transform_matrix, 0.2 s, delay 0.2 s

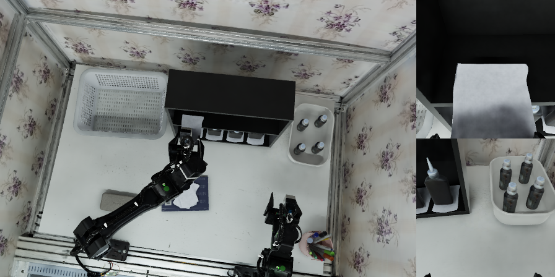R 295 -307 195, 91 -1 -42, -1 -100 0, 71. L 426 49 255, 88 8 -47, 10 -100 1, 65. Camera 157 -62 1481, 22 4 -97, 20 -98 1
right matrix: 0.421 -0.012 0.907 0.295 -0.004 -1.000 -0.011 -0.307 0.907 0.001 -0.421 0.195; gripper: 0.071
left matrix: 0.465 0.098 0.880 0.426 0.053 -0.995 0.083 0.049 0.884 0.008 -0.468 0.255; gripper: 0.065

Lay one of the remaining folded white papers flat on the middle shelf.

right matrix: 0.420 -0.014 0.907 0.295 -0.005 -1.000 -0.013 -0.307 0.907 0.000 -0.420 0.195
left matrix: 0.459 0.091 0.884 0.474 0.049 -0.996 0.077 0.053 0.887 0.008 -0.462 0.245; gripper: 0.064
